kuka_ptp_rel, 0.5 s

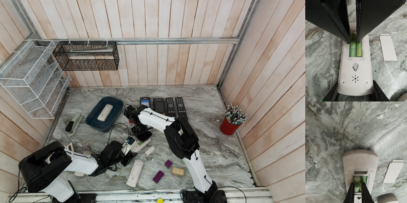R joints 44 126 100 -65 -3 91, 295 -8 36, -5 3 -100, -73 -69 1, 12. L joints -47 92 21 33 -1 -1, 240 45 13, 53 -57 -63, -73 -68 0, 48. Camera -138 -68 891, 64 -1 -77, -2 -100 -1

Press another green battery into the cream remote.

R: PTP_REL {A1 -3.44, A2 1.67, A3 1.83, A4 -0.42, A5 -8.87, A6 -3.45}
R: GRIP(13.0)
L: GRIP(41.5)
